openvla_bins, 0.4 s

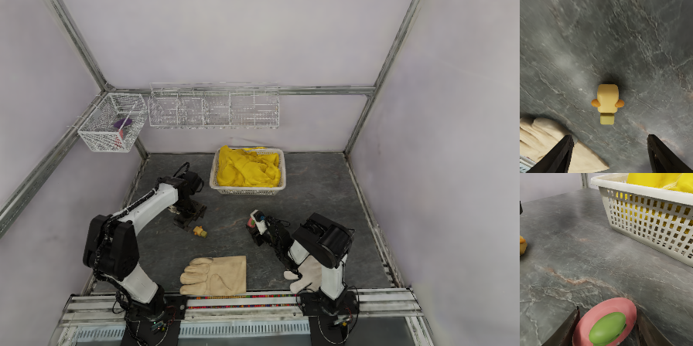R -33 217 909, -67 -32 67, 72 -53 46, 49. L -262 203 857, 6 67 74, 47 -68 57, 70. Camera 879, 1 -63 -77

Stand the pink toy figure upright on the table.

128 129 128 126 128 127 200 128 129 128 127 128 128 198
